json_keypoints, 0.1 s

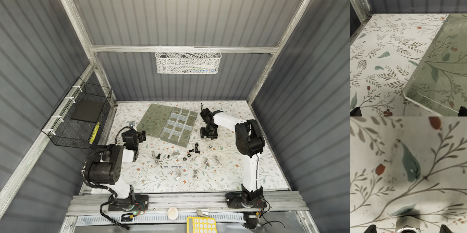R 375 -161 20, 1 0 -100, -6 -100 0, 61. L 399 327 81, 89 19 -41, 16 -98 -9, 94. Camera -129 71 877, 63 -1 -77, -2 -100 0
{"right": {"points": [374.3, -160.6, 140.0, 377.8, -121.0, 19.8, 372.6, -201.4, 20.2]}, "left": {"points": [292.0, 304.3, 130.7, 408.2, 270.7, 75.8, 389.5, 382.7, 86.0]}}

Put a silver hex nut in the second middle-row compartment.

{"right": {"points": [372.8, -160.7, 135.0, 374.8, -120.3, 15.1, 369.3, -200.6, 15.0]}, "left": {"points": [292.0, 304.3, 130.8, 408.3, 270.8, 76.0, 389.5, 382.7, 86.2]}}
